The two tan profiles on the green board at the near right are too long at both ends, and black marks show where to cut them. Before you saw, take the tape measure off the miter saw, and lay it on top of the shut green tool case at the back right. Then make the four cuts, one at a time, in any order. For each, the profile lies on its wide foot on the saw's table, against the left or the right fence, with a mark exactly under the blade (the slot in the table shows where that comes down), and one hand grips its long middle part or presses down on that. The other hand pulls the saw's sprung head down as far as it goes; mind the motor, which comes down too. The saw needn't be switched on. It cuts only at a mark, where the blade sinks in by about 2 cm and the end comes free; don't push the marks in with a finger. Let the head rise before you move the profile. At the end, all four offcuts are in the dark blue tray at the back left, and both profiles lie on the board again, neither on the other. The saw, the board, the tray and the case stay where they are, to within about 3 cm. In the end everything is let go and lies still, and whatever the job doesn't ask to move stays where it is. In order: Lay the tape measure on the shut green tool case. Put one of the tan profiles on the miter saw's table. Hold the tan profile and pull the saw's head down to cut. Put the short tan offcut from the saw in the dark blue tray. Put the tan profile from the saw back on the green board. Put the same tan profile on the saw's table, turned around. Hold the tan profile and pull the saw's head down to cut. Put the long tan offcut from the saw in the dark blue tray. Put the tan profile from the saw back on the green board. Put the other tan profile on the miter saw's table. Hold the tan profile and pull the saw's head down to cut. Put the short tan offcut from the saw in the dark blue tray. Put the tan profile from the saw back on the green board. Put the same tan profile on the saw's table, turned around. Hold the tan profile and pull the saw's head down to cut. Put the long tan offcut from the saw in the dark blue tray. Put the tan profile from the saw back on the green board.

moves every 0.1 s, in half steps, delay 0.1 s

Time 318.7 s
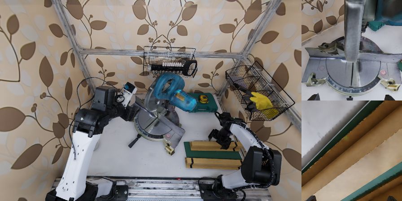C550 R609710334501600496568497426074 L485625346552555565578499438067

R500482512507656497500 L513456461510510492500
R501482510507618497500 L501470472506504494500
R501482510507576497500 L499478476505504496500
R502500511507542497500 L498476477505504496500
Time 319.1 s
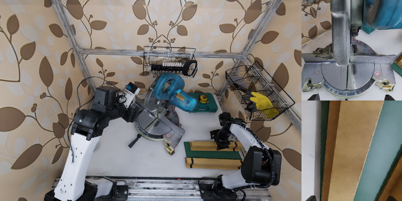C550 R608710334499600496509496400074 L487622343556554564576500434067

R502518511507524497500 L498476477506504494500
R502530511507514497500 L499476480506502494500
R502536508504510498500 L498482485505502496500
R502532511507506497500 L498490492
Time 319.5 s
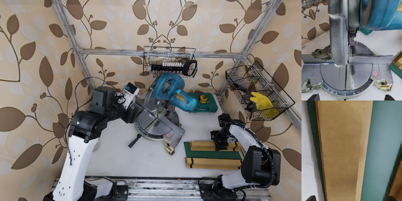C550 R608714334499600496501496400074 L487619341557551564575500434067

R503526514507506497500
R503520514507504497500
R503516514507504497500 L501502503
R504516512504504498500 L501502503
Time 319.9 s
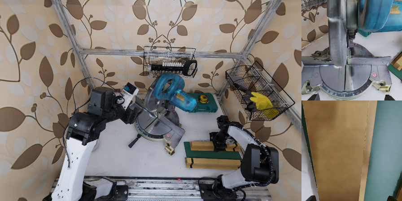C550 R608718334499600497501497400074 L487619340558550564574500433067

R503518509504504498500 L498504503
R503516509504504498500 L498502503
R503510507504504498500 L499502502
R502504508504504498500 L502502501
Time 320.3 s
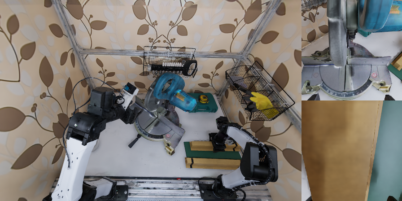C550 R608721334499600497501497400074 L487619340558550564574500433067

R503500509504504498500
R503500507 L499504502
R501500506 L499502502
R502500504
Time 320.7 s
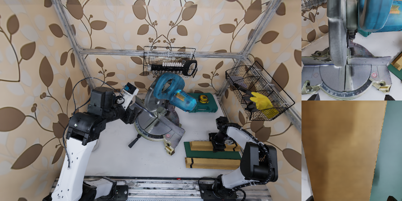C550 R608721335499600498501498400074 L487619340558550564574500433067

hold
hold
hold
hold
